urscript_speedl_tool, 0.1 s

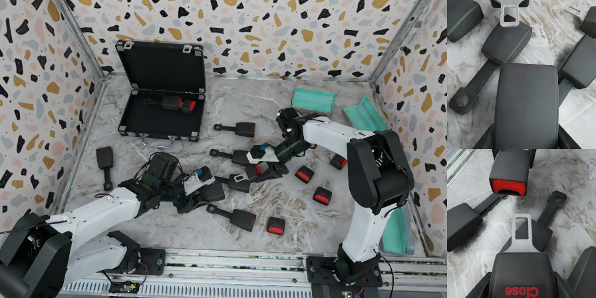R 103 754 356, -71 64 -29, -33 7 94, 51. L -57 764 285, 72 68 17, 32 -11 -94, 48. Camera 823, 0 86 51, 100 0 0

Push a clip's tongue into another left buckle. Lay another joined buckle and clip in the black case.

speedl(in_tool([0.015, -0.004, 0.022, -0.03, -0.02, 0.01]), a=5) # right
rq_move(226) # right
speedl(in_tool([0.007, 0.002, 0.008, -0.02, -0.01, 0.02]), a=5) # left
rq_move(242) # left
